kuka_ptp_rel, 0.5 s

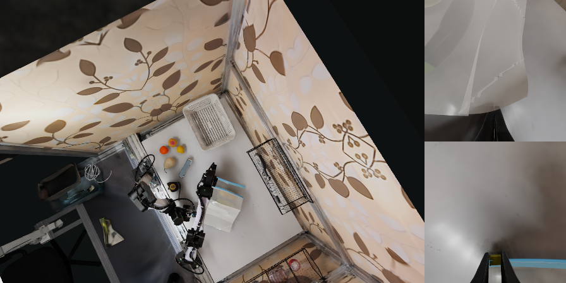R joints 47 135 110 -42 3 6, 375 92 24, 30 25 -92, 66 -75 1, 13. L joints -77 105 39 24 -20 -37, 145 -90 17, 47 -61 -63, -60 -75 27, 0. Camera 421 165 1404, 5 9 -99, 87 -49 0

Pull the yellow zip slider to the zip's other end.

R: PTP_REL {A1 -0.05, A2 0.04, A3 0.13, A4 -0.08, A5 0.00, A6 -0.02}
R: GRIP(0.0)
